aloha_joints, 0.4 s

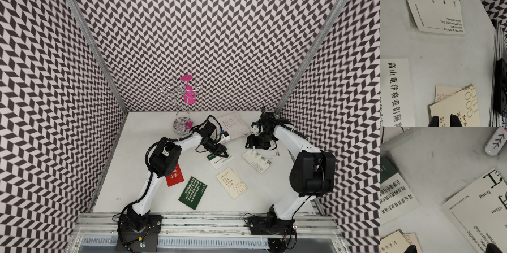R joints 0 101 80 -59 -12 -1, 362 -271 115, 16 20 -97, 5 -98 -19, 55. L joints -39 136 105 -32 54 -1, 329 -128 75, -30 -80 -52, -62 -25 75, 12. Camera -99 52 871, 63 3 -78, 2 -100 -2
[-0.677, 2.371, 1.825, -0.567, 0.940, -0.025, 0.13, -0.006, 1.762, 1.397, -1.032, -0.202, -0.022, 0.59]

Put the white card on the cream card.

[-0.797, 2.585, 2.211, -0.458, 0.576, 0.278, 0.00, -0.159, 1.647, 1.171, -0.946, -0.136, 0.465, 0.59]
